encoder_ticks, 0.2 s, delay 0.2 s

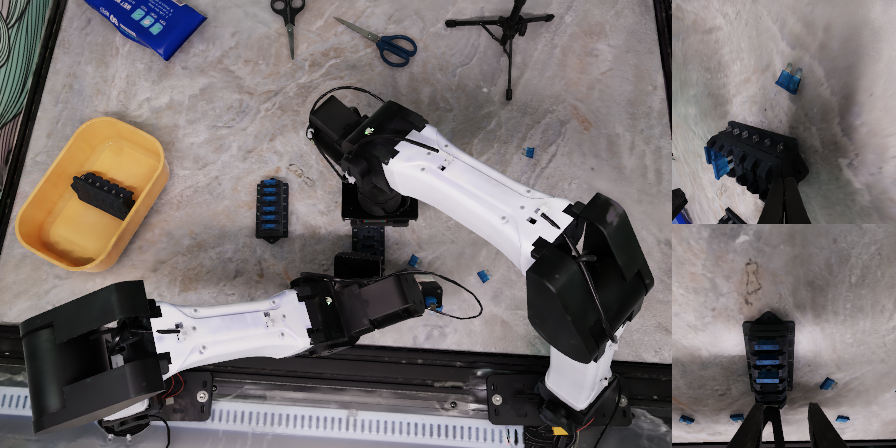R joints 46 113 91 -70 1 47, 256 -44 81, 0 -4 -100, -1 -100 4, 30. L joints -72 101 53 -17 -29 29, 192 -29 34, 58 -21 -79, -80 2 -59, 0. Camera -2 -5 845, 31 3 -95, 1 -100 -3
2568,3330,3078,1254,2061,2579,30,1228,3200,2651,1860,1723,2382,0

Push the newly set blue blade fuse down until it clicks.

2576,3376,3099,1270,2055,2594,29,1228,3238,2654,1863,1718,2384,0
